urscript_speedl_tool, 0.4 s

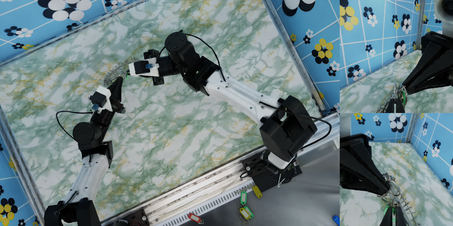R -116 646 154, -95 29 -10, -16 -18 97, 3. L -156 647 127, 41 -1 91, 91 1 -41, 2. Camera 815, 0 100 4, 100 0 0

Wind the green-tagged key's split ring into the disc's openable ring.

speedl(in_tool([-0.003, 0.004, -0.004, -0.01, -0.01, 0.00]), a=5) # right
rq_move(255) # right
speedl(in_tool([0.000, 0.002, 0.001, 0.01, 0.00, 0.00]), a=5) # left
rq_move(255) # left
